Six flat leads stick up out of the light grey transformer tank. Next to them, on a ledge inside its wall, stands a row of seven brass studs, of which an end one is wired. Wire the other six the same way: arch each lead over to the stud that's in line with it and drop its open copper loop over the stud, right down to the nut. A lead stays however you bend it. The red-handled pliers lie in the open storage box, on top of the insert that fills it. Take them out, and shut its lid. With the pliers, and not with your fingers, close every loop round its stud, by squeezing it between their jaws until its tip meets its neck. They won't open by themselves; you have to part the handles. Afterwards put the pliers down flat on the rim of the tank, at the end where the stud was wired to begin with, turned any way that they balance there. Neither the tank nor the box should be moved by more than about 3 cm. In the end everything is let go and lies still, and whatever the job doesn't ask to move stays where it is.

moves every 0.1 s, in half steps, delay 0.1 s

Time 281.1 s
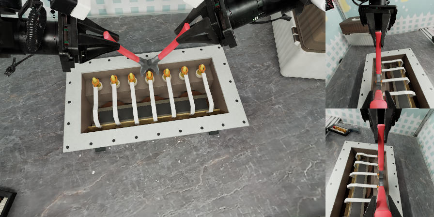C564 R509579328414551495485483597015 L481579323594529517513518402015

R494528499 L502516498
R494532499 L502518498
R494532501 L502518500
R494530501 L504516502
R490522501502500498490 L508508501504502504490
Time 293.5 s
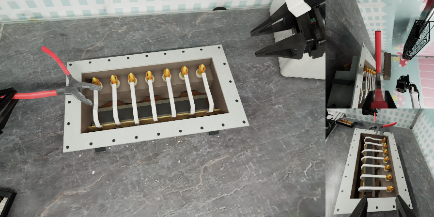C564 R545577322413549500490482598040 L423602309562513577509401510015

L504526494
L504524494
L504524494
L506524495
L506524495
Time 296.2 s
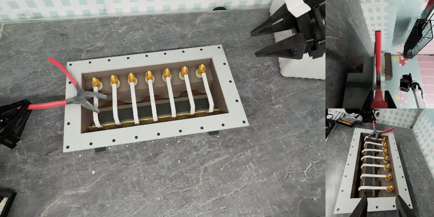C564 R545577322413550500490482598040 L424613309562506578507400501015

L498506496495500494490
L498506496495498494490
L496506498494498496490
L496506498496498496490
L494506499496498496490
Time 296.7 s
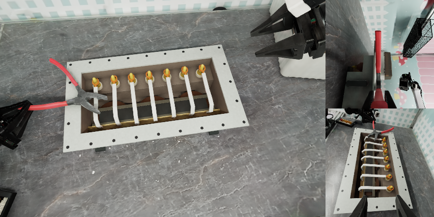C564 R545577322413550500490482598040 L424613308562505578506400502015

L496506500
L496504500
L498504502
L498504502
L498504502
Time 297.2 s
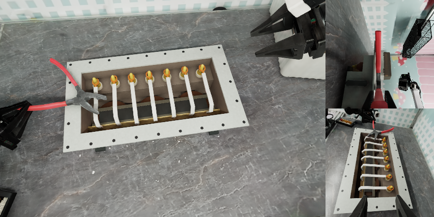C564 R545577322413550500490482598040 L424613308562505578505400502015

L498504502
L498504502
L498504502
L498504502
L498504502
L498504502
L498504502
L498504500
L498504500
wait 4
L500504500498500500506
L500504500
L502504500498500500514
L502504500498500500505
L502500500502500502507
L502496500506500504500
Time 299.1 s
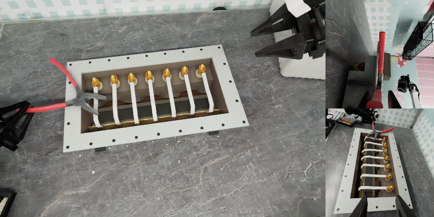C564 R545577322413550500490482598040 L423615308562507578502400507022

L502496500508500505509
L502496500508500505506
L502494500508500505510
L502490500507502507507
L502490500507502507500
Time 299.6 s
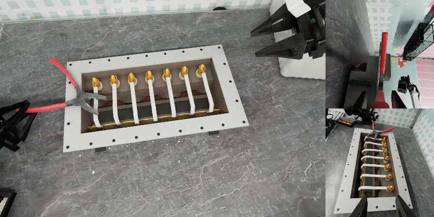C564 R545577322413550500490482598040 L423616308561507579502400507037

L502490500507502507500
L502490500507502507500
L502490500507502507500
L502490500508502505500
L502490500508502505500
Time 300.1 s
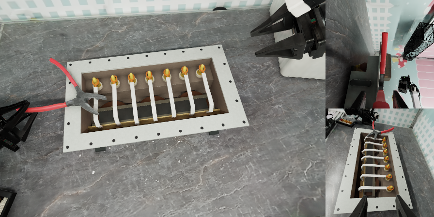C564 R545577322413550500490482598040 L423616308561507579503400506037

L502492500506502502500
L502496498
hold
hold
L502504498
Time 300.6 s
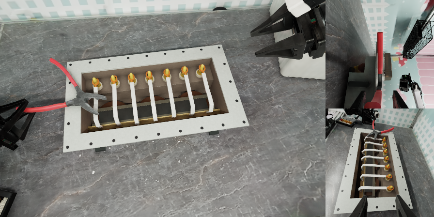C564 R545577322413550500490482598040 L423614308562505579505400502037

L502504500
L500504500
L500504500
hold
hold
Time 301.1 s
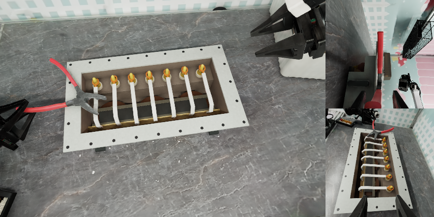C564 R545577322413550500490482598040 L424615308562505578504400503037

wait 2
L501502490498498502500
L500504480496496502500
L501504470496494504507
L499498468499494506507
L499494468499494508508
L501496468499496508505
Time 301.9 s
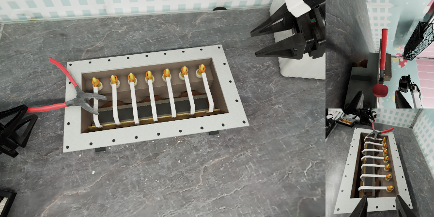C564 R545577322413550500490482598040 L424616304559508580503400507045

L501496468499496508506
L503500468497496508500
L504486472495498508500
L506468478493502507500
L505456484491502507500
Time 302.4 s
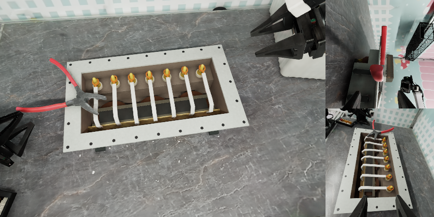C564 R545577322413550500490482598040 L423612299557511582508401508051

L505458486488502505500
L505464486484502503500
L505468484480502500500
L505466484480500502500
L505464484480500502500
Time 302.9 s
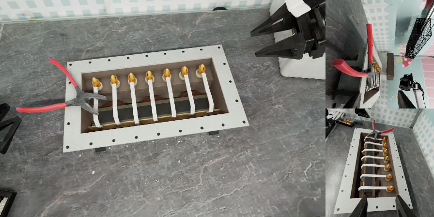C564 R545577322413550500490482598040 L424601298558517580514402511051

L505480484484500501500
L505496488488500501500
L507508489490498499500
L503504492
L500498496
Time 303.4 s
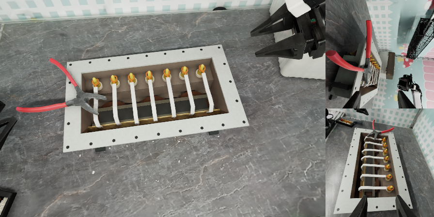C564 R545577322413550500490482598040 L424599297558522578512402518051

L500496496
L500494498
L500494500
hold
hold
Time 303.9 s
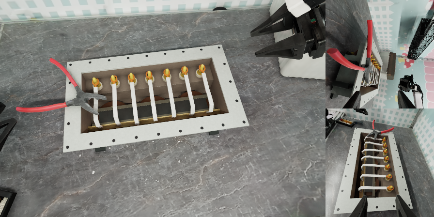C564 R545577322413550500490482598040 L424598296557523579514403519051

hold
R490514505491520493500
R481526508481538486500
R473538512474556480500
R472540526472566476500
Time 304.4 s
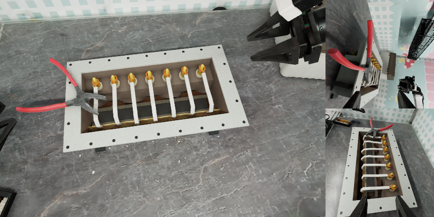C564 R542580319416554505499489599040 L424598296557523579514403519051

R477546540470574473500
R482552549470578473500
R486554549470580473500
R488554547470582473500
R488550545472584474500
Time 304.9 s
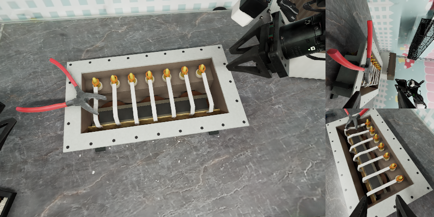C564 R535588321433571522536506593040 L424598296557523579514403519051

R491550541474584474500
R493552540474584474500
R495554540472584472500
R493556542472584472500
R493556540472584472500
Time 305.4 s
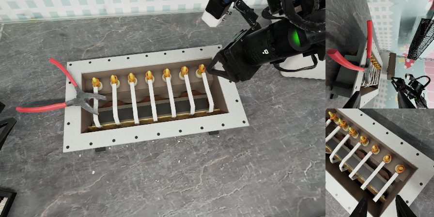C564 R529596324458586531572511568040 L424598296557523579514403519051

R495558534472582470500
R496558528472582470500
R500560524472580470500
R503562516472578470500
R511564511480558476500
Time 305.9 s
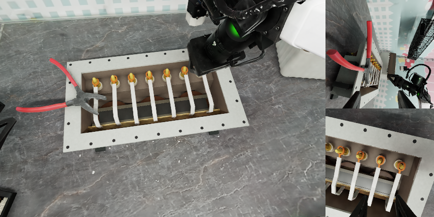C564 R523604327485595526595507530040 L424598296557523579514403518051

R517566507490538481500
R522566502495522486500
R517570507499514490500
R511558511501508492500
R505542516504506494500
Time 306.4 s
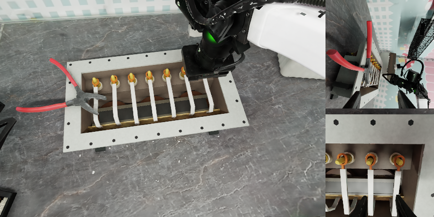C564 R525612326495598520599502516040 L424598296557523579514403518051

R502528518506506495500
R505528516504506494500
R507528513502504494500
R507528513502504494500
R505526510502504494500
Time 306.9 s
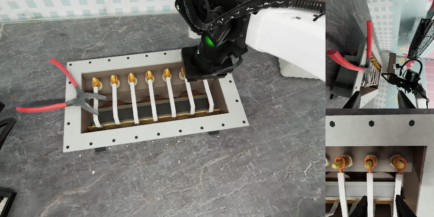C564 R524613327495597522599502515040 L424598296557523579514403518051

R505520508
R504510504
hold
hold
hold
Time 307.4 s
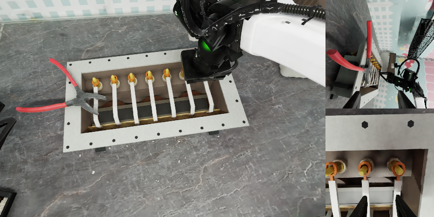C564 R525616328497597523599500514040 L424598296557523579514403518051

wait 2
R500506498
R500512500
R500516500
R498514504
R498516504
R496516504
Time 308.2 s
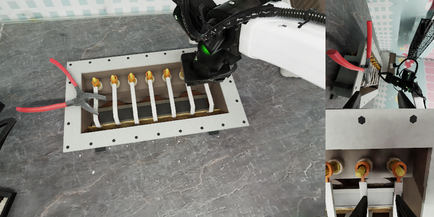C564 R525618328497597523599499514040 L424598296557523579514403518051

R498514502
R498510502
R498508502
R498508502
R498506500
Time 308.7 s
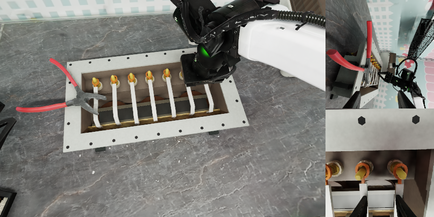C564 R525619328497597524599500514040 L424598296557523579514403518051

R500506500
R500506500
R500506500
R500506498
R500504498
R500504498
R500504498
R500504498
R500504498
R500504498
R500504498
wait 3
R500480498
R500458498
R500434496498498500505
R501414494500498500505
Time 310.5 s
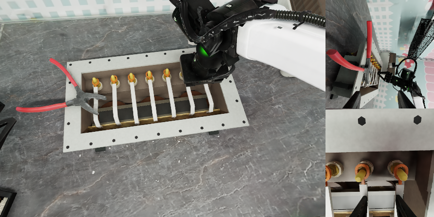C564 R525619328498598522599499514042 L424598296557523579514403518051

R502390482502500502516
R505382466504500502513
R508378451504498502520
R511368443504498502513
R509378459510500505507
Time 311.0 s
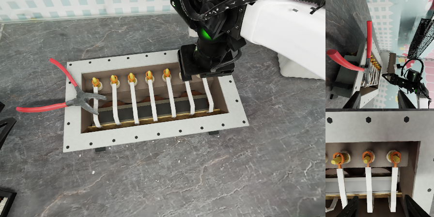C564 R525608324500598518599497515069 L424598296557523579514403518051

R510398475511502507500
R511426483510502505500
R509442491510502505500
R504442496512500505500
R504442498513500507500
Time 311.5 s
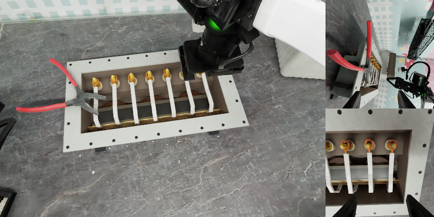C564 R526602321500598517599497514069 L424598296557523579514403518051

R502446500511500507500
R502458500510500505500
R502478502506500502500
hold
R502512500
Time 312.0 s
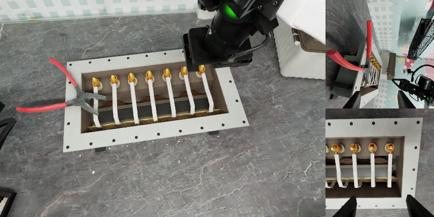C564 R526593321496597524599501514069 L424598296557523579514403518051

R500512500
R500512498
R500510498
R500510498
R500508500
R500506500
R498506502
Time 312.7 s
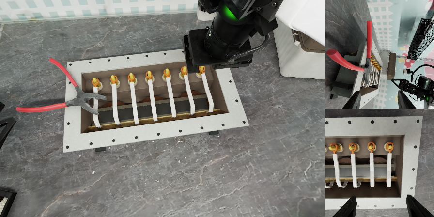C564 R526594320497597523599500514069 L424598296557523579514403518051

R498502502
R498502502
hold
hold
hold
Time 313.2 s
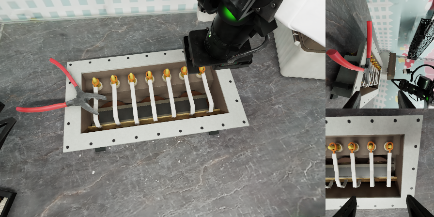C564 R526594320497597523599500514069 L424598296557523579514403518051

hold
hold
hold
hold
hold
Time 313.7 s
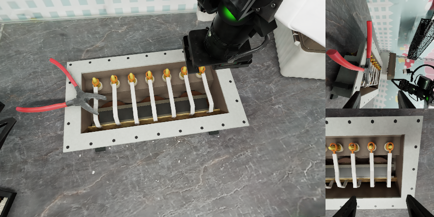C564 R526594320497597523599500514069 L424598296557523579514403518051

hold
hold
hold
hold
hold
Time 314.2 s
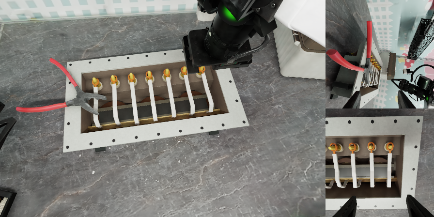C564 R526594320497597523599500514069 L424598296557523579514403518051

done
